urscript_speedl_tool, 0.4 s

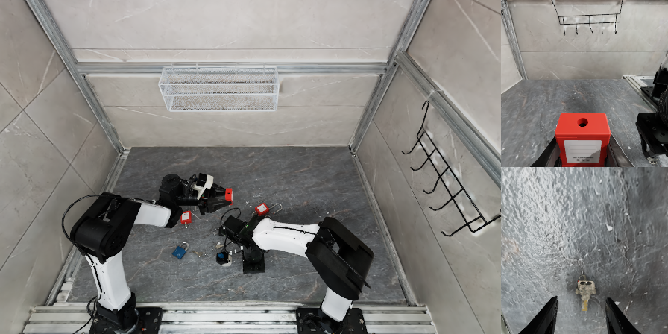R 9 846 285, 0 100 -1, -6 1 100, 43. L -77 692 453, 100 0 0, 0 0 -100, 38. Camera 880, 0 76 65, 100 0 0

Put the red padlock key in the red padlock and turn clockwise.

speedl(in_tool([-0.001, -0.002, 0.024, 0.00, 0.00, 0.00]), a=5) # right
rq_move(139) # right
speedl(in_tool([0.000, 0.000, 0.000, 0.00, 0.00, 0.00]), a=5) # left
rq_move(255) # left
